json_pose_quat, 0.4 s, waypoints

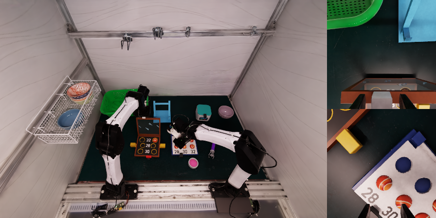R 252 -38 88, 19 20 -96, 72 -69 0, 37. L 413 187 174, 27 -2 -96, -4 -100 1, 39. Camera -129 57 874, 65 0 -76, -1 -100 -1
{"right": {"position": [0.252, -0.038, 0.088], "rotation": [0.054, -0.911, -0.387, -0.128], "gripper": 0.037}, "left": {"position": [0.413, 0.187, 0.174], "rotation": [0.006, 0.990, -0.022, 0.136], "gripper": 0.039}}

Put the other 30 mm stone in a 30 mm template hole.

{"right": {"position": [0.270, -0.067, 0.113], "rotation": [0.050, -0.927, -0.348, -0.129]}, "left": {"position": [0.401, 0.183, 0.231], "rotation": [0.008, 0.989, -0.058, 0.138], "gripper": 0.040}}
